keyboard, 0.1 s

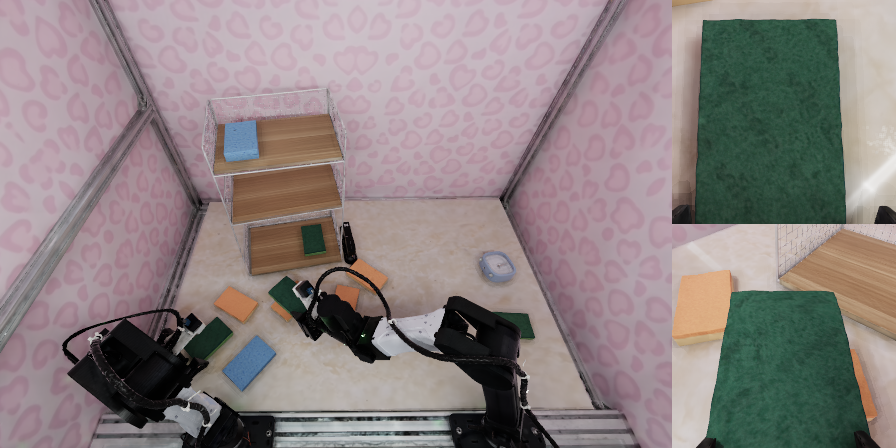R -94 805 390, -68 46 58, 65 1 76, 58. L -377 870 290, 36 85 39, 76 -2 -65, 89. Camera 894, -1 77 64, 100 1 0

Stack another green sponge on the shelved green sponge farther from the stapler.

R> a7 f2 w12 e2 x40 L> f3
